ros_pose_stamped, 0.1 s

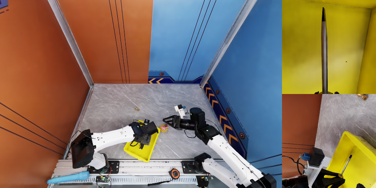R 216 -98 217, 34 85 -40, 17 -47 -86, 62. L 150 45 91, 22 -13 -97, -32 -95 6, 17. Camera -120 64 882, 64 0 -76, 0 -100 0
right_pose: {position: {x: 0.2157, y: -0.0980, z: 0.2165}, orientation: {x: -0.835, y: 0.017, z: -0.195, w: 0.514}}
right_gripper: {position: 0.0623}
left_pose: {position: {x: 0.1495, y: 0.0446, z: 0.0913}, orientation: {x: 0.979, y: -0.158, z: 0.119, w: 0.049}}
left_gripper: {position: 0.0170}

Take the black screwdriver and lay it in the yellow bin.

right_pose: {position: {x: 0.2156, y: -0.0981, z: 0.2165}, orientation: {x: -0.835, y: 0.017, z: -0.195, w: 0.514}}
left_pose: {position: {x: 0.1541, y: 0.0535, z: 0.0475}, orientation: {x: 0.982, y: -0.142, z: 0.126, w: 0.013}}
left_gripper: {position: 0.0000}
